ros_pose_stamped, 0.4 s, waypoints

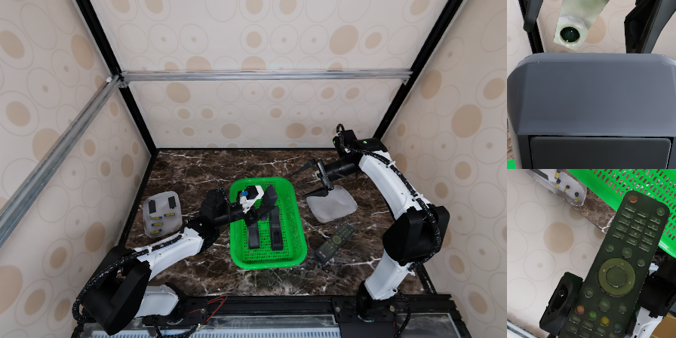R 320 -105 275, -5 84 -54, -75 -39 -54, 76. L 273 9 243, 39 -92 -10, -92 -37 -13, 48. Camera -129 65 881, 65 -1 -76, -1 -100 1
right_pose: {position: {x: 0.3204, y: -0.1052, z: 0.2755}, orientation: {x: -0.803, y: 0.350, z: 0.218, w: 0.430}}
right_gripper: {position: 0.0755}
left_pose: {position: {x: 0.2734, y: 0.0090, z: 0.2428}, orientation: {x: 0.590, y: -0.450, z: 0.582, w: 0.332}}
left_gripper: {position: 0.0475}

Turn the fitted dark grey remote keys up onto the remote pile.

right_pose: {position: {x: 0.3009, y: -0.0650, z: 0.2655}, orientation: {x: -0.753, y: 0.460, z: 0.327, w: 0.338}}
right_gripper: {position: 0.0750}
left_pose: {position: {x: 0.2674, y: 0.0048, z: 0.2766}, orientation: {x: 0.541, y: -0.449, z: 0.620, w: 0.348}}
left_gripper: {position: 0.0028}
